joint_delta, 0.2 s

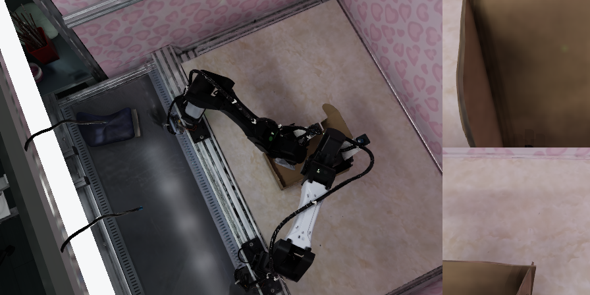R joints 41 96 84 -34 31 28, 394 -74 220, 78 0 -63, 1 -100 1, 17. L joints -55 99 58 -6 -48 -32, 341 45 115, 86 8 -50, 3 -99 -11, 17. Camera -79 -133 1386, 9 20 -98, 91 -42 0

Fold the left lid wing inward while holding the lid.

R511477511443516525508 L479468500449468439508
